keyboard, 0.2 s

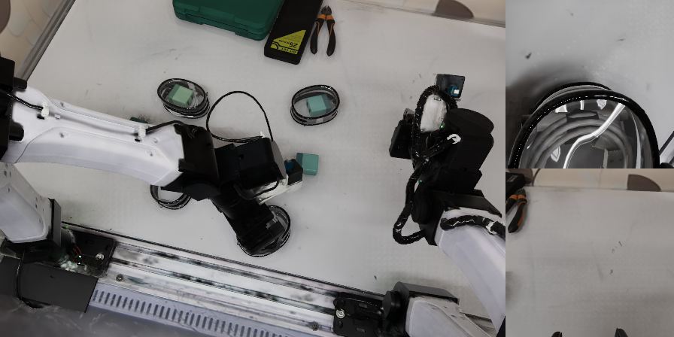R 287 571 371, 14 42 90, 99 0 -15, 28. L 11 667 201, 37 92 -14, 48 -32 -82, 92. Camera 698, 0 90 43, 100 0 0

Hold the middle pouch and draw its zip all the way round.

-
